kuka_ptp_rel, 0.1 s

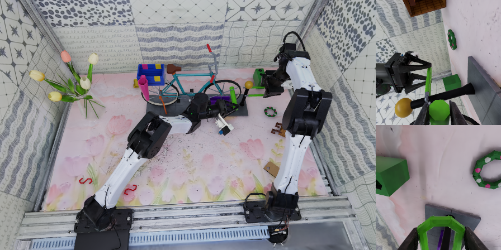R joints -13 131 121 -66 -11 76, 500 -374 100, 24 15 -96, -97 -4 -25, 48. L joints -44 154 107 41 34 108, 431 -231 73, 20 -97 -10, 21 14 -97, 20. Camera -117 2 858, 51 -2 -86, -5 -100 -1

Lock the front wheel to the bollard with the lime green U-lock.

R: PTP_REL {A1 0.14, A2 -0.04, A3 -0.13, A4 0.12, A5 0.07, A6 0.00}
R: GRIP(3.9)
L: PTP_REL {A1 0.04, A2 0.18, A3 0.44, A4 -0.29, A5 0.03, A6 0.00}
L: GRIP(0.0)
